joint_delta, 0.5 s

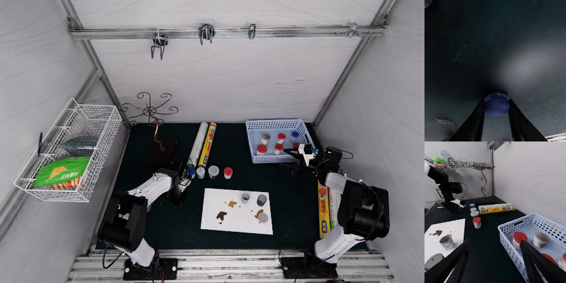R joints -18 101 52 17 -81 -32, 398 -259 171, 44 90 -8, 90 -44 0, 79. L joints -16 95 54 -48 0 15, 262 229 19, 1 -1 -100, -52 -86 0, 38. Camera -83 62 905, 62 0 -78, -1 -100 -1

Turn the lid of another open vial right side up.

R500500498500500500501 L497501498498496494493
